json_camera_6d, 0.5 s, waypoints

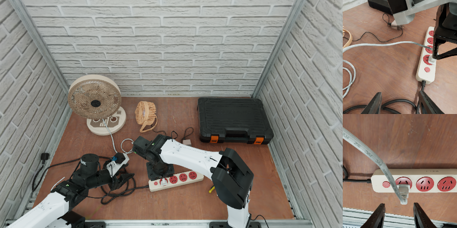R -42 260 801, 0 62 78, 98 -17 13, 38. L -179 235 796, 71 -3 71, 56 63 -54, 49. Camera 881, 0 -63 -78
{"right": {"position": [-0.042, 0.260, 0.801], "rotation": [-0.216, -0.763, 0.609, 0.976, -0.170, 0.134], "gripper": 0.038}, "left": {"position": [-0.179, 0.235, 0.796], "rotation": [0.432, -0.776, -0.460, 0.561, 0.630, -0.537], "gripper": 0.049}}

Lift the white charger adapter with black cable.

{"right": {"position": [0.042, 0.178, 0.852], "rotation": [-0.149, -0.889, 0.433, 0.989, -0.130, 0.073], "gripper": 0.045}, "left": {"position": [-0.179, 0.236, 0.796], "rotation": [0.432, -0.776, -0.460, 0.559, 0.630, -0.538], "gripper": 0.050}}
